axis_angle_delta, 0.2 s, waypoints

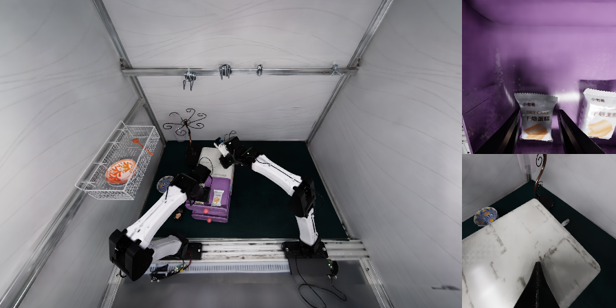R 403 107 240, 51 53 -68, 72 -70 0, 0. L 216 207 175, 26 -3 -97, -13 -99 0, 53. Camera -111 63 903, 64 -1 -77, -1 -100 0

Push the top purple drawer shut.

right position: 0.0 0.0 -0.9; rotation: -0.80 0.56 -0.20 1.2
left position: -0.5 0.3 0.5; rotation: 0.34 0.94 0.02 1.2; gripper: 5.3
